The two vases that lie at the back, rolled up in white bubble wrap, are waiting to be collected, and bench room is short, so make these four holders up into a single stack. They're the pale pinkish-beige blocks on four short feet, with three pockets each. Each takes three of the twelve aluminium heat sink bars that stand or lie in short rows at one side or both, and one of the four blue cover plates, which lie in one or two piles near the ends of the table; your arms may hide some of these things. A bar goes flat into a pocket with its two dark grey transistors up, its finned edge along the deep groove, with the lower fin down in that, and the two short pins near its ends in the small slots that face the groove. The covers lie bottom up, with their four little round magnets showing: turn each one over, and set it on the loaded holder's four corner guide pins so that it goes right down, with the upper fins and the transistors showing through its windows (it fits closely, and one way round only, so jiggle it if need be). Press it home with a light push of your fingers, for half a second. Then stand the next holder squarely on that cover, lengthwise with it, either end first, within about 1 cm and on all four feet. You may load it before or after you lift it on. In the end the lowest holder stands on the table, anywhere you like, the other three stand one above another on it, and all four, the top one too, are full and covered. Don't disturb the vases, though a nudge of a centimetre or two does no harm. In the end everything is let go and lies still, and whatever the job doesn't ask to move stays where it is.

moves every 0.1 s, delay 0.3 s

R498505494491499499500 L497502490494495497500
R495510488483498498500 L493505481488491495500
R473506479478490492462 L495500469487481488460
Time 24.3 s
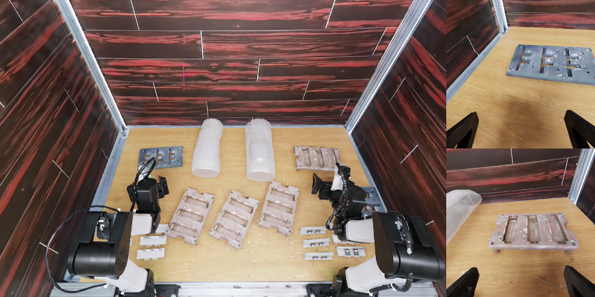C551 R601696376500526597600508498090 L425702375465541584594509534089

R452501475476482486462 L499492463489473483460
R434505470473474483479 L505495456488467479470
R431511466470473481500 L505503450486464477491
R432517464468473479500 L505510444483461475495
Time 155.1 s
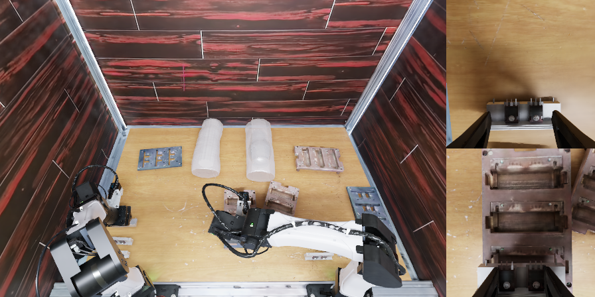C551 R516694322495589544600506499044 L406714341499594533600500503062

R501488508507501501490
R501488507506501501490
R501489505505501501490
R500490503503500501490
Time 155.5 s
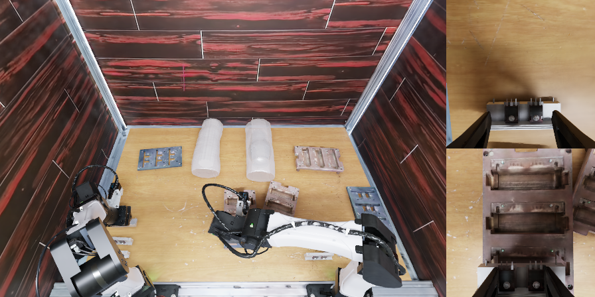C551 R516694323495589546600506500044 L406714341499594533600500503062

R499491502
R499493501
R499494500
R498496500
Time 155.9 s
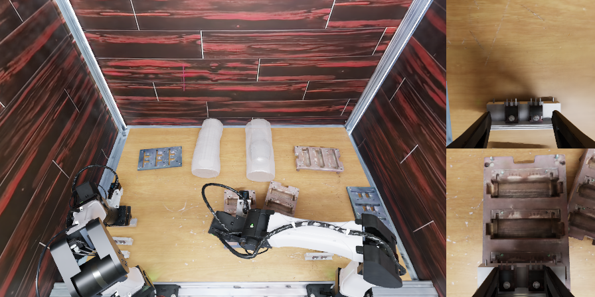C551 R516693324496587549600505500044 L406714341499594533600500503062

R498497500
hold
hold
R502502499
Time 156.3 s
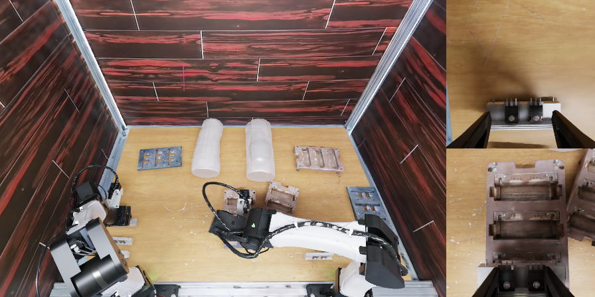C551 R516691325495586550600506500044 L406714341499594533600500503062

R501502499
R501502499
hold
hold
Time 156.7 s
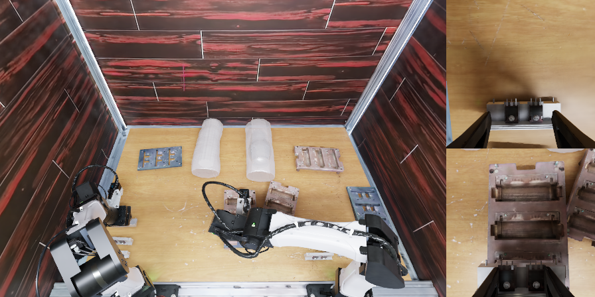C551 R516691325495586550600506500044 L406714341499594533600500503062

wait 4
R500504499 L501506499
R501507498 L502512498
R501507498 L502511499
R500511498 L499509503
R499513498 L497508506
R498511499 L497508504
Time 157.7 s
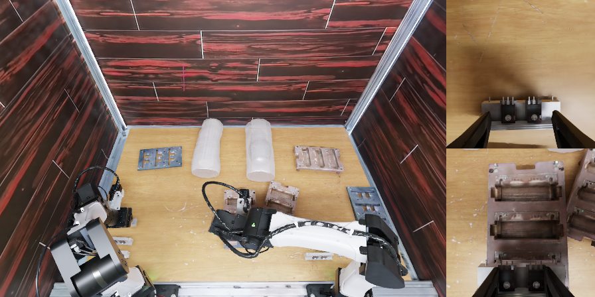C551 R516691325495586550600506500044 L407716340500595532600499503062

R498510499 L498507503
R496509499 L498505503
R497510499 L498504503
R498510499 L498505502
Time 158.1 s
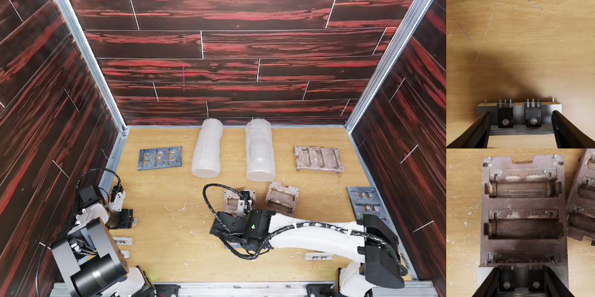C551 R517693324496587550600505500044 L407718340500594533600500503062

R500509498 L498505502
R501508496 L498504502
R502506495 L499502501
R503504495
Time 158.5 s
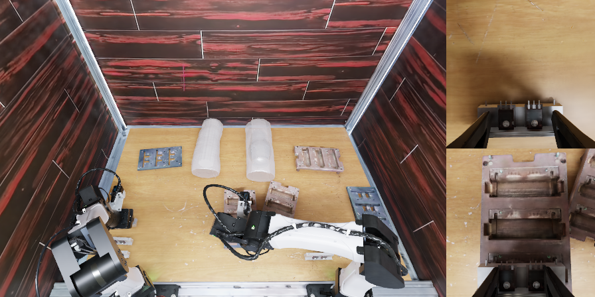C551 R517694324495587550600506500044 L407718340499594533600500503062

R502502497
R501501498
R500501499
R500502499
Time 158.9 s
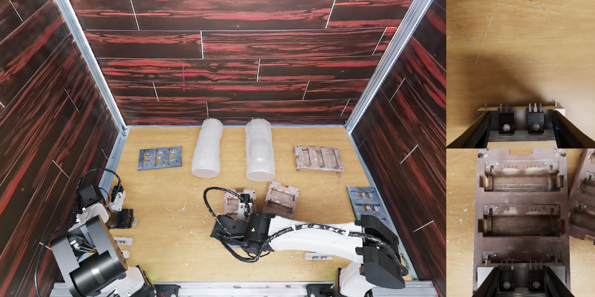C551 R518696323496587550600504501044 L406719341499594533600500503062

R500503499
R500502499
R500502499
hold
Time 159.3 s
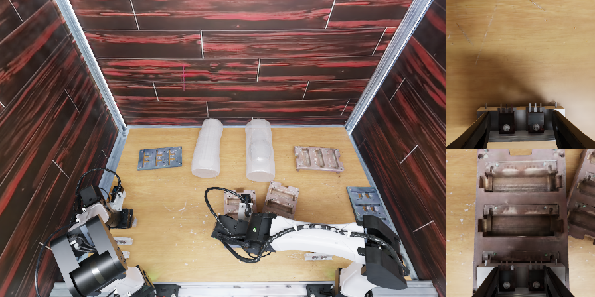C551 R518696323495587550600505501044 L406719341499594533600500503062

hold
hold
hold
hold
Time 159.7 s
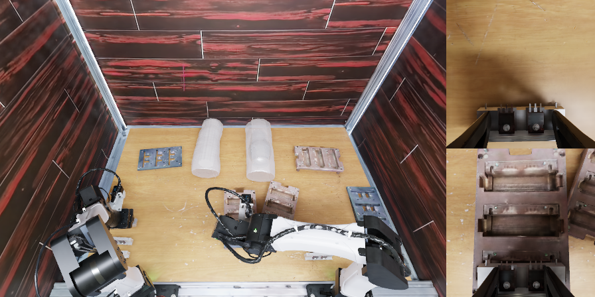C551 R518696323495587550600506501044 L406719341499594533600500503062

hold
hold
hold
hold
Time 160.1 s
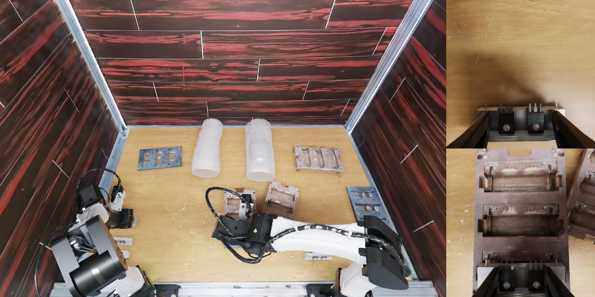C551 R518696323495586550600506500044 L406719341499594533600500503062

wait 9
R499502499
R498503499
R498503499
R498503499
R498503499
R498503499
R498503499
R498503499
R498503499
R499503499
R499502500
R499502500
R499502500
R499495500500500501490
R499489500500500503490
R499488500
R499488500
R499488500500500502490
R500489500
R500491500500500501490
R500493500
R498493502
R495493504
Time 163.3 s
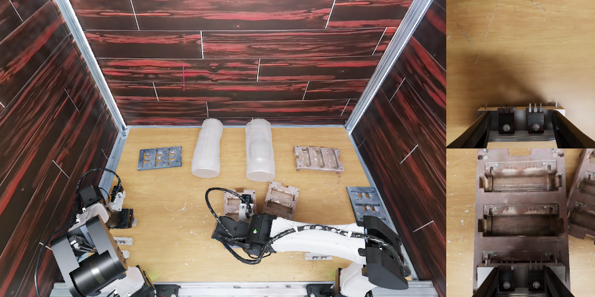C551 R518696323495586550600506500044 L406719341499594533600500503062

R493493505
R494493505
R496494505
R499494505
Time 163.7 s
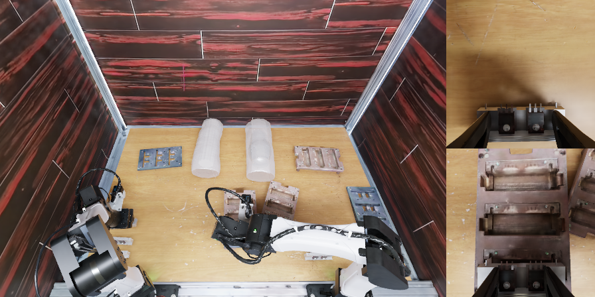C551 R517696323494587549600507500044 L406719341499594533600500503062

R499494505
R499494505
R499494505
R500495505
R502496505502500498490
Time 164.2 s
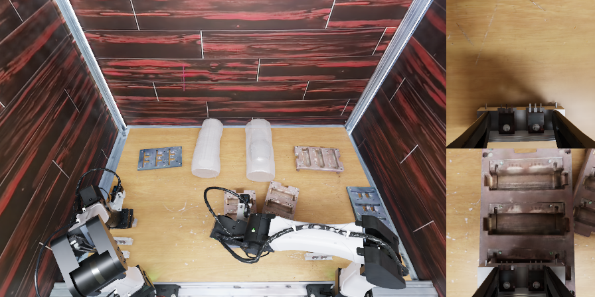C551 R516696323494587549600507500044 L406719341499594533600500503062

R504498505502500497490
R504498505502500497490
R504499504502500498490
R503500503
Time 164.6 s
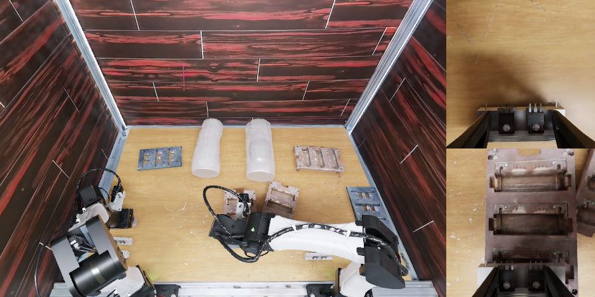C551 R515694323492587548600509500044 L406719341499594533600500503062

R502500503
R502500502
hold
hold
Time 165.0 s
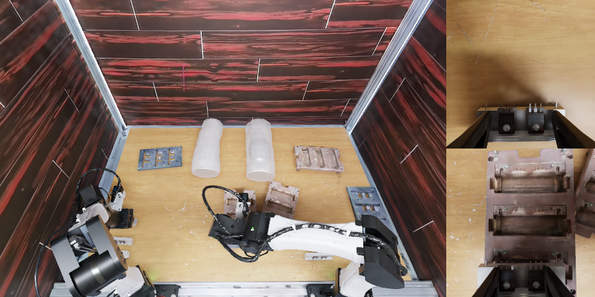C551 R515694323493587549600508500044 L406719341499594533600500503062

hold
hold
R501504500500501500490
R502507501500502501490
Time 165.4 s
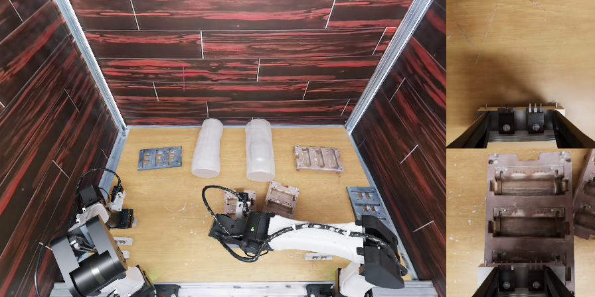C551 R515694323494586550600507501044 L406719341499594533600500503062

R502508501
R501509501
R501506500
R502504498
R503503497
R504501497
R502499498500502503490
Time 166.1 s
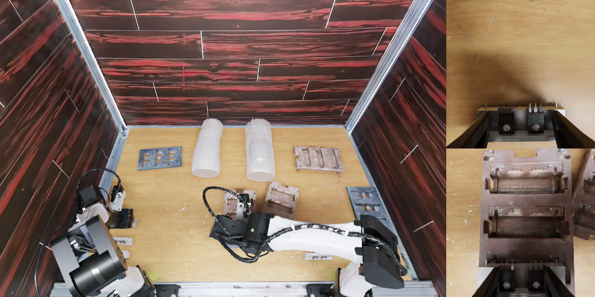C551 R516696323495587550600506500044 L406719341499594533600500503062

R501498499500502503490
R501497499500502503490
R501497498500502503490
R501497498500502503490
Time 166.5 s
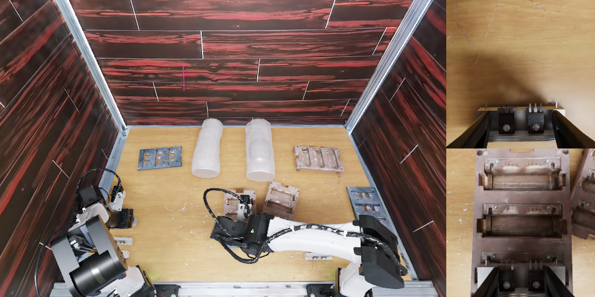C551 R517697323496587550600505500044 L406719341499594533600500503062

R501497498500502503490
R502497499500502503490
R501498499
R501498499
hold
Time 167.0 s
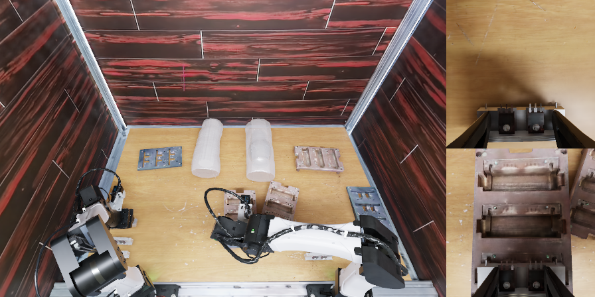C551 R517697323495587550600506499044 L406719341499594533600500503062

hold
hold
hold
R500501498
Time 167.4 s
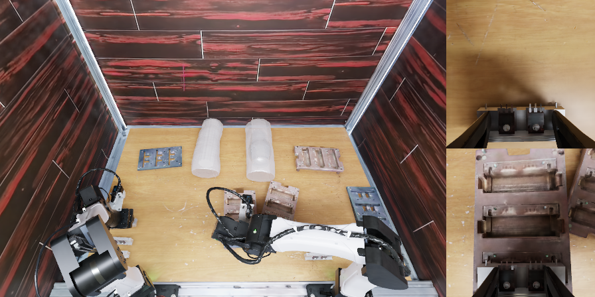C551 R517696323494586550600508498044 L406719341499594533600500503062

R499500498500499499490
R499500498
R499500498
R499500498
R499500498
R499500498
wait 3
R499503501
R499506502
R500508502
R500511502
R500514502
R500513502
R500513502
R500513502
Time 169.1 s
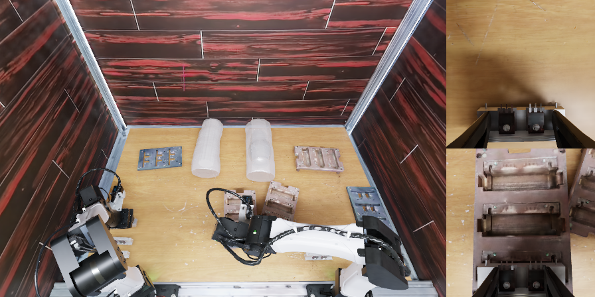C551 R517697323494586550600508498044 L406719341499594533600500503062

R500511502
R501510501
R501510501
R500509501
